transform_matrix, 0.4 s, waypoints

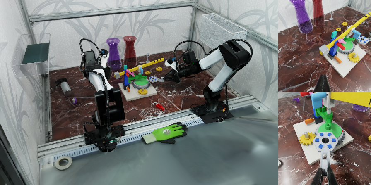R 255 -132 98, 43 78 -46, 87 -49 0, 8. L 248 219 217, 70 -54 -47, -61 -79 0, 0. Camera -805 397 861, 76 -26 -60, -32 -95 0
right matrix: 0.227 0.874 0.431 0.255 0.401 -0.487 0.776 -0.132 0.888 -0.004 -0.460 0.098; gripper: 0.008
left matrix: 0.370 -0.611 0.699 0.248 -0.289 -0.791 -0.539 0.219 0.883 -0.002 -0.470 0.217; gripper: 0.000

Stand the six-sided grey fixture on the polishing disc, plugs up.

right matrix: 0.254 0.860 0.442 0.256 0.416 -0.510 0.753 -0.136 0.873 -0.007 -0.487 0.086; gripper: 0.000
left matrix: 0.369 -0.611 0.700 0.248 -0.289 -0.791 -0.539 0.219 0.883 -0.003 -0.468 0.217
